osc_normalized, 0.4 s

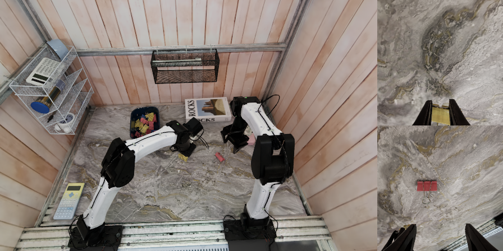R 318 -269 137, -11 14 -98, -87 -49 2, 62. L 352 -59 60, 27 -6 -96, -60 -79 -12, 20. Camera -142 -72 857, 64 -1 -77, -4 -100 -2

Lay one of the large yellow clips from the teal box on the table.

[0.000, 0.000, 0.000, 0.000, 0.000, 0.000, -0.41, -0.007, 0.004, -0.017, 0.010, 0.000, -0.011, 0.84]
